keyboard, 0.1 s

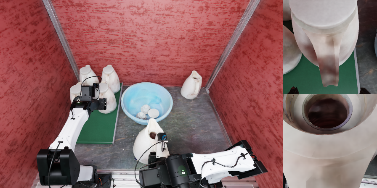R 78 614 191, -18 76 62, 98 15 9, 24. L -243 651 508, 1 73 68, 100 1 -2, 67. Camera 867, 2 74 67, 100 -3 0

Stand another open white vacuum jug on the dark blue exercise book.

R> a1 f3 s1 x24
